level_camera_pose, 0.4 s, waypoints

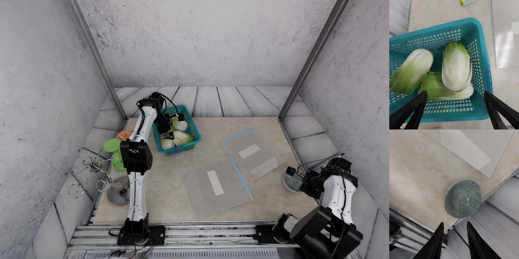R 505 752 315, 4 94 33, 55 -30 78, 42. L -130 709 614, 37 92 17, 19 10 -98, 96. Camera 878, 0 75 66, 100 0 0
R626688329504594533555470578042 L467677404537592517519510402096

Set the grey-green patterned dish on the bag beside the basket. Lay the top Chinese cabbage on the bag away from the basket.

R622696329504595532556471578042 L470686405537592516519510402096
